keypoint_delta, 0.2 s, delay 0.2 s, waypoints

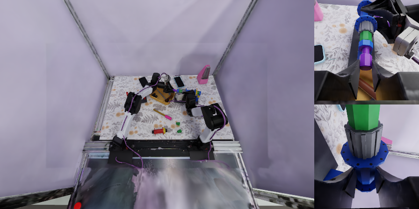R 287 835 615, 9 26 96, 3 -97 26, 34. L 129 830 635, 98 13 -14, -12 -13 -98, 25. Camera 958, -2 86 51, 100 2 0

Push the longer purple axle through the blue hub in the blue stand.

R500500500501466510499531492 L517502500504500524498493476
